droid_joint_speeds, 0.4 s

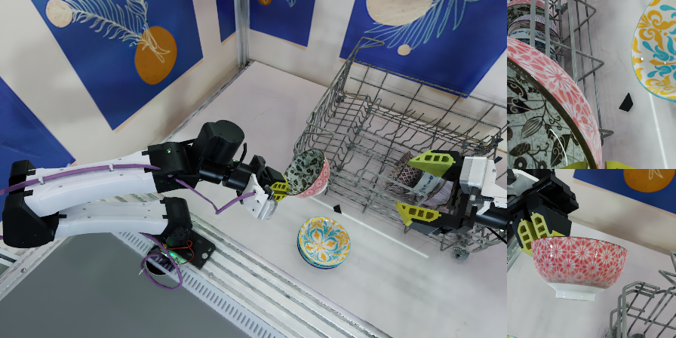R joints 11 74 67 -50 -78 -74, 226 -97 310, -7 98 -17, 95 12 31, 75. L joints -38 36 29 -21 21 70, 172 99 191, 43 -78 -45, -65 8 -76, 4. Camera -119 -10 707, 48 31 -82, 54 -84 -1

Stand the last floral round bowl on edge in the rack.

[0.00, 0.00, 0.00, 0.00, -0.01, 0.00, 0.19, 0.02, 0.02, -0.07, 0.26, 0.09, -0.04, 1.00]
